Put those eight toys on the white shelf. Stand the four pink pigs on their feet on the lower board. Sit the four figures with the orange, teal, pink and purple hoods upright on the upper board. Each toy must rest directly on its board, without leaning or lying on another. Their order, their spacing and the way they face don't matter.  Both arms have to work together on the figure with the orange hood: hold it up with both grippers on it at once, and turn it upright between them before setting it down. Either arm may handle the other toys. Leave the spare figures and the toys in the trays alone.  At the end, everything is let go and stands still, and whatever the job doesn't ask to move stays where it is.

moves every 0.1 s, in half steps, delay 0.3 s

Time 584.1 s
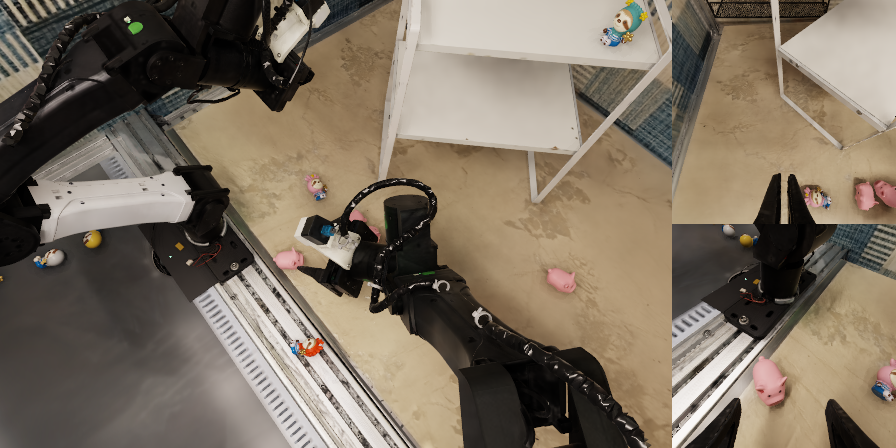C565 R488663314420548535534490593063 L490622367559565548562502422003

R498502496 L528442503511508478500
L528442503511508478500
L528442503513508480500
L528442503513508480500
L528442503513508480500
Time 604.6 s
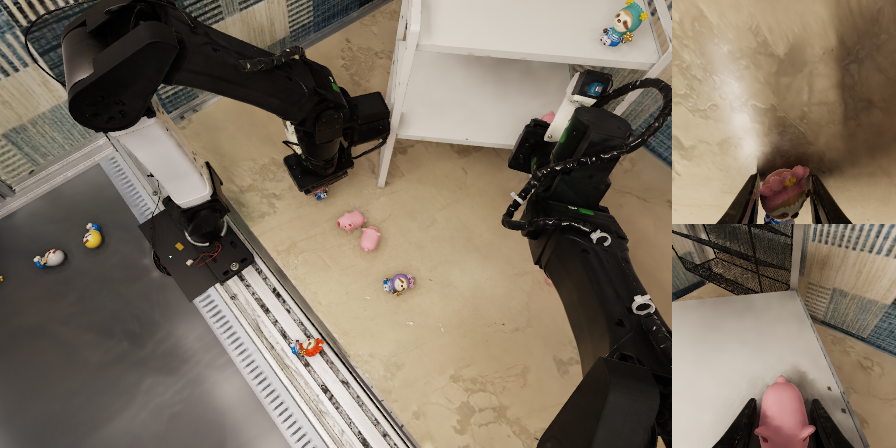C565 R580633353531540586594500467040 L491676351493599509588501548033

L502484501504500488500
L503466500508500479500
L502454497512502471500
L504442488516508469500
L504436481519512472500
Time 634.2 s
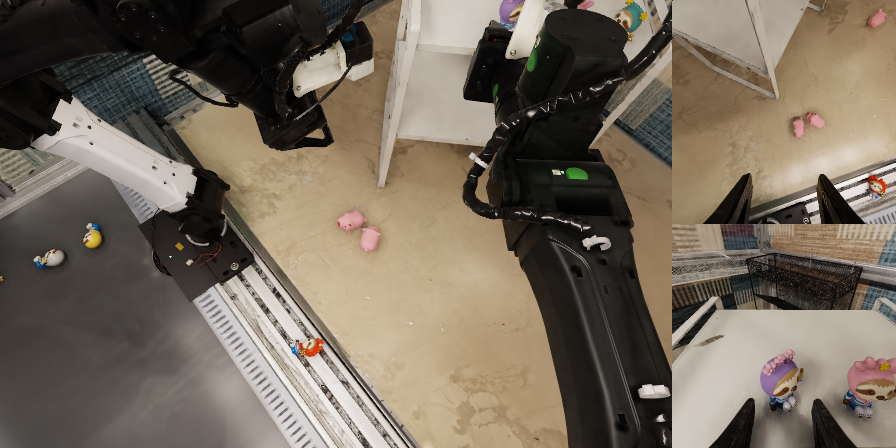C565 R549590350515521597599500485043 L495614337551584518533500405044

R467532458502496501500
R469534462503498502500
R468542456503498502500
R465542456503498502500
R467540458505498504500
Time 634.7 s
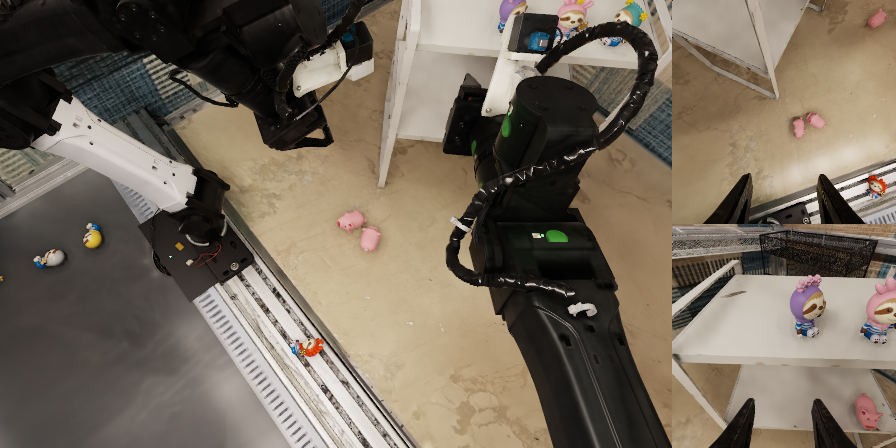C565 R543601341511527596599499489043 L495614337551584518533500405044

R468538459505500504500
R468540459506500505506
R467540460506500505506
R469542462506500505500
R480516473508502506500
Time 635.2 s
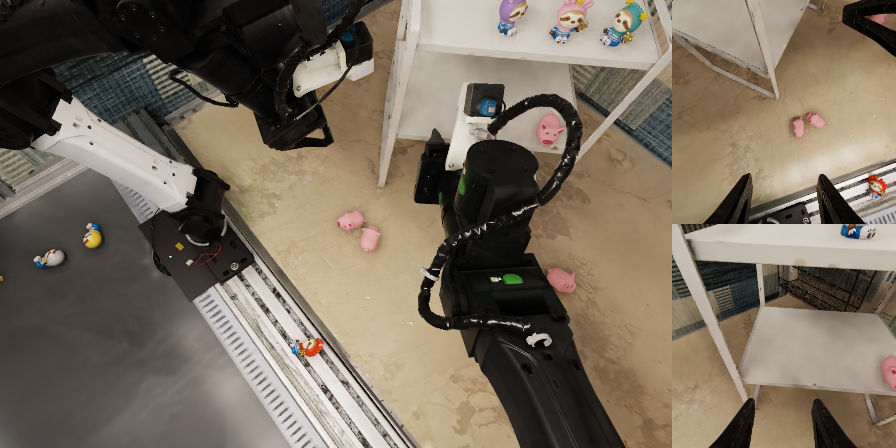C565 R535618334507533594600498493045 L495614337551584518533500405044

R480516473508502506500
R477520470508502506500
R470544463504502505500
R477528470504502505500
R480526473505502506506
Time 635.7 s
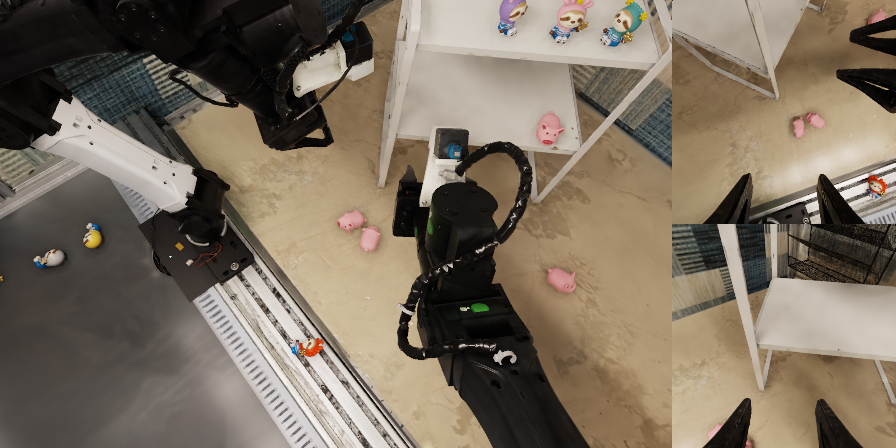C565 R530629329505536593600499496048 L495614337551584518533500405044

R480534473505502506506
R472558467501502506500
R478544473
R478548476501502506500
R479552474501502506500
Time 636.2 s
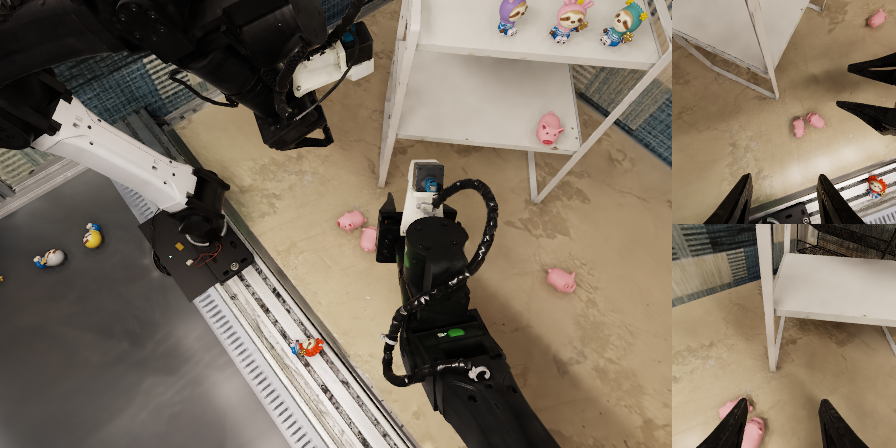C565 R524640323502539592600499498053 L495614337551584518533500405044

R474568468496502505500
R479554474
R484542478
R489532482504504505500
R488536479
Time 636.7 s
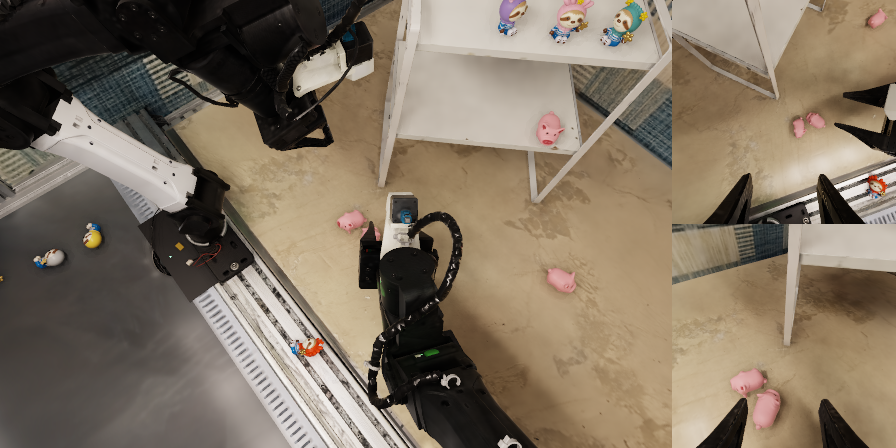C565 R518653318499544590600500501053 L495614337551584518533500405044

R490536480499504504500
R490526483
R494518485
R496518485500504503500
R498520483
